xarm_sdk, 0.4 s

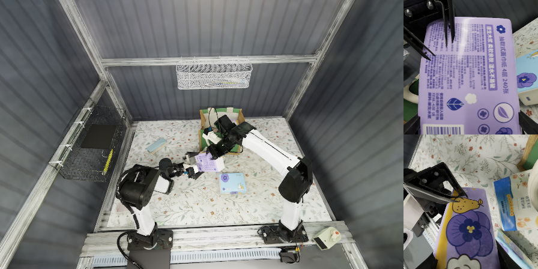R 320 15 206, 3 53 -85, 60 -69 -41, 47. L 313 60 160, 28 -96 2, -73 -23 -65, 86. Camera -101 66 903, 62 -1 -78, -4 -100 -1
right.set_servo_cartesian([320.0, 15.1, 205.9, -154.0, -19.8, 31.8])
right.set_gripper_position(443)
left.set_servo_cartesian([312.8, 59.7, 159.6, -88.0, -49.5, -165.0])
left.set_gripper_position(812)

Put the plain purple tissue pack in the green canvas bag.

right.set_servo_cartesian([319.1, 16.3, 210.8, -153.8, -20.5, 31.7])
right.set_gripper_position(325)
left.set_servo_cartesian([312.5, 59.7, 161.1, -87.6, -49.1, -165.4])
left.set_gripper_position(422)
